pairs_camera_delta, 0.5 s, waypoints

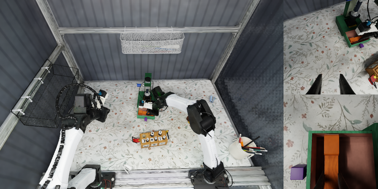R 43 131 984, -53 50 69, 9 -78 62, 20. L -198 85 755, 29 -6 96, 92 30 -26, 28. Camera 880, -1 -63 -77

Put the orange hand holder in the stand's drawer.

R: position x=+1 y=+1 z=+1 rotation rx=+0.1 ry=+0.0 rz=+0.0 grip=+15 | L: rotation rx=+0.0 ry=+0.0 rz=-0.1 grip=-1
